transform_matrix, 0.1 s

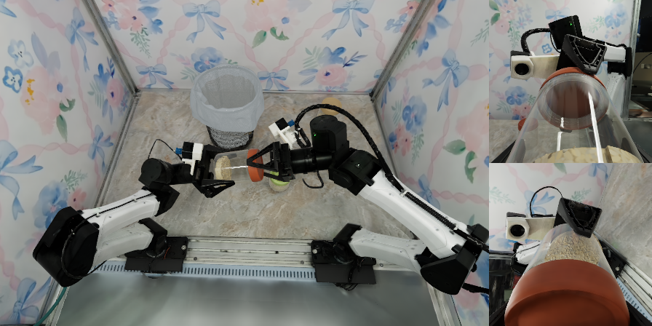R 136 -16 332, 0 96 -29, 25 -28 -93, 88. L 140 53 310, -1 -97 26, -100 1 2, 84. Camera -190 1 884, 52 2 -85, 3 -100 -1
right matrix: 0.968 0.252 0.000 0.136 0.074 -0.282 0.957 -0.016 0.241 -0.926 -0.291 0.332; gripper: 0.088
left matrix: 0.023 -1.000 -0.009 0.140 0.261 0.015 -0.965 0.053 0.965 0.019 0.261 0.310; gripper: 0.084

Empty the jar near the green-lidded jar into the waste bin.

right matrix: 0.727 0.687 0.008 0.136 0.194 -0.216 0.957 -0.017 0.659 -0.694 -0.290 0.328; gripper: 0.047
left matrix: 0.024 -1.000 -0.010 0.140 0.259 0.015 -0.966 0.053 0.965 0.020 0.260 0.309; gripper: 0.043
